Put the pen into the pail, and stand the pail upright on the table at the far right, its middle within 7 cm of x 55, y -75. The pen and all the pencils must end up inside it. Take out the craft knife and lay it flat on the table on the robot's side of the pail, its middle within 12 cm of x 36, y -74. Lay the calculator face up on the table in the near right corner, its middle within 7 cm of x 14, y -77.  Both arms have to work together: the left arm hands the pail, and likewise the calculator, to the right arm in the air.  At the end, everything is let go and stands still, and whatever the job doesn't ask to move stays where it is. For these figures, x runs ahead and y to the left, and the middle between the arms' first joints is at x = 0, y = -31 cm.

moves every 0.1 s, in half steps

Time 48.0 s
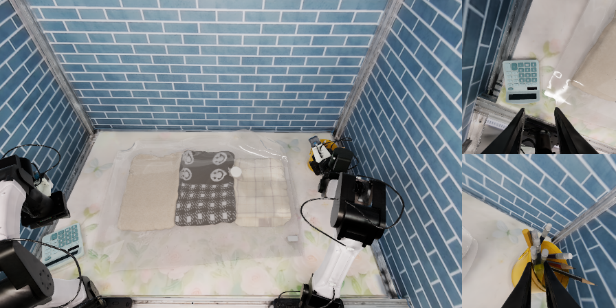C550 R590694419500530595584448517016 L374681340499599515589494545043

R501500501500500500493 L476540433529412478500
R501500501500500500495 L476542438535404475500
R500502500500500500494 L480544445538400475500
R500502500500500500494 L483546451540400475500
R500502500500500500488 L488548458545400476500
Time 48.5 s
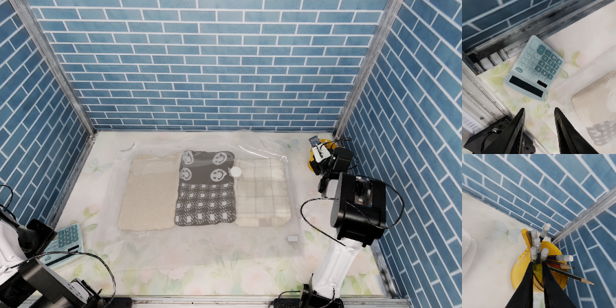C550 R591694419500530595584448516012 L370691322498595532542472586043

R500502500500500500489 L488550458546400478500
R500502500499500499489 L489550462548400479500
L488550466549402480500
L488554480546414483500
L484556493544426486500
